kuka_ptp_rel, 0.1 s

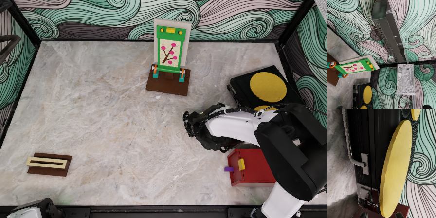R joints 36 109 54 -65 59 32, 262 -297 77, 30 -85 -44, 16 -41 90, 25. L joints 16 69 92 -46 45 -58, 321 270 453, 82 -51 -26, 8 -35 93, 73. Camera 11 -5 708, 47 -1 -88, 0 -100 1

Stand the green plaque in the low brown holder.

R: PTP_REL {A1 -0.98, A2 -0.78, A3 -1.31, A4 2.69, A5 0.43, A6 -2.48}
R: GRIP(26.4)
L: GRIP(73.7)
